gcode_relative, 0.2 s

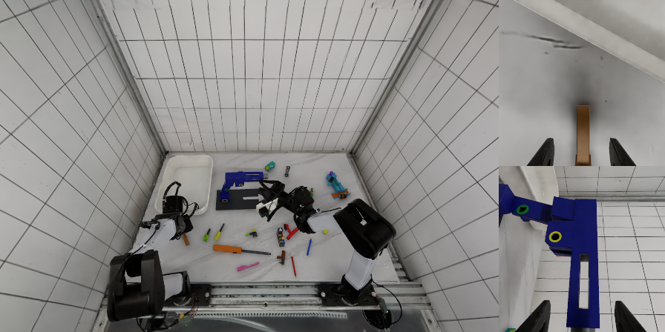R 369 6 187, 60 80 0, 1 -1 100, 52. L 241 357 45, 29 17 -94, 50 -86 0, 40. Camera -120 61 893, 65 0 -76, 0 -100 0

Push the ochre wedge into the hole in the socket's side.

T1 G91 G1 X0.0 Y0.0 Z0.0 A0.0 B0.0 C0.0 S52.5
T2 G91 G1 X-3.4 Y-0.1 Z-18.0 A-0.1 B1.4 C0.0 S39.2
